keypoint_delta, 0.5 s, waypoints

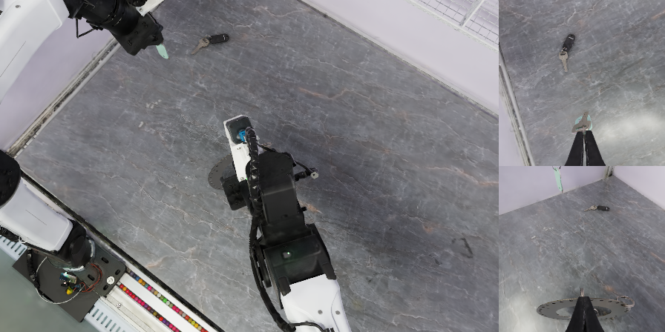R -15 606 193, -33 57 75, 92 1 40, 2. L -171 584 408, 32 92 24, 63 -1 -78, 1. Camera 769, 0 96 27, 100 0 0

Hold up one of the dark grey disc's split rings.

R546523480484424531475422529 L499500500498501504504501497
